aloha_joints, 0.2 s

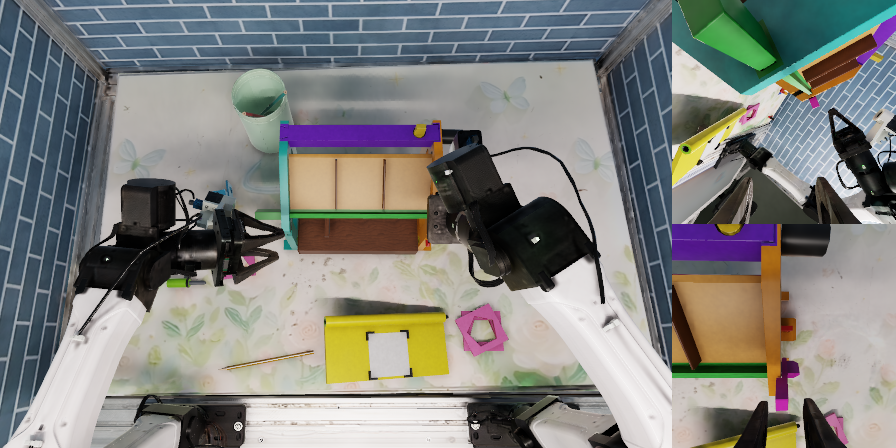R joints 31 95 97 -70 13 27, 343 -147 242, 43 -1 -90, 0 -100 1, 25. L joints -5 82 62 -41 61 -62, 294 129 227, 15 -89 -43, 54 -30 79, 46. Camera 154 18 868, 26 2 -97, -1 -100 -2
[-0.093, 1.435, 1.084, -0.712, 1.056, -1.074, 0.50, 0.547, 1.653, 1.699, -1.225, 0.230, 0.472, 0.27]

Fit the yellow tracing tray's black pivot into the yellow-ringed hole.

[-0.180, 1.387, 1.078, -0.790, 1.111, -0.709, 0.50, 0.561, 1.610, 1.621, -1.097, 0.282, 0.493, 0.28]
